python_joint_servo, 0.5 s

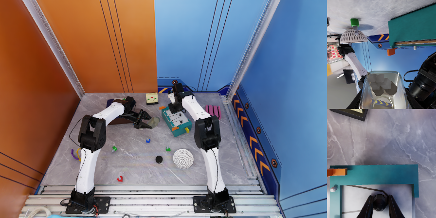R joints 17 135 122 -52 -3 -9, 535 -133 91, 40 17 -90, 44 -90 2, 23. L joints -18 135 110 -62 76 -88, 391 12 135, -28 -93 -26, 95 -31 9, 45. Camera -134 -58 879, 65 0 -76, 0 -100 0
right.servo_j([0.301, 2.355, 2.129, -0.906, -0.060, -0.150])
right.gripper.move(0.023)
left.servo_j([-0.309, 2.358, 1.926, -1.082, 1.320, -1.535])
left.gripper.move(0.045)

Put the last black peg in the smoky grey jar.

right.servo_j([0.301, 2.353, 2.138, -0.918, -0.061, -0.149])
right.gripper.move(0.007)
left.gripper.move(0.034)
